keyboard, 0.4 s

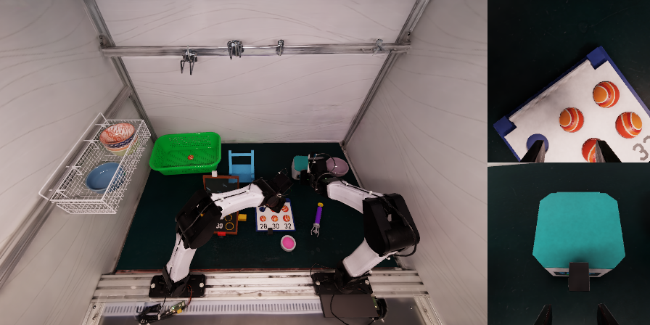R 298 760 568, 5 68 73, 100 1 -8, 37. L 130 784 434, 26 90 36, 81 0 -59, 39. Camera 874, -1 76 65, 100 1 0

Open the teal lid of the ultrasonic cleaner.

R> d1 r1 w1
